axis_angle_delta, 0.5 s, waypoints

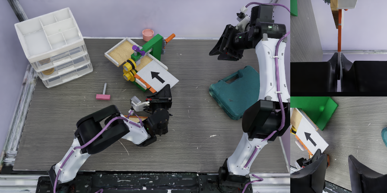R 426 -272 273, 51 41 -75, -8 -85 -52, 36. L 361 -90 140, 100 2 -1, 1 -2 100, 3. Camera -153 4 980, 49 -1 -87, -1 -100 0

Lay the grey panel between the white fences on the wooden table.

right position: 0.0 0.0 0.0; rotation: -0.81 -0.51 -0.29 0.1; gripper: 3.6
left position: 1.3 1.0 0.5; rotation: -0.95 -0.31 0.02 1.6; gripper: 0.0
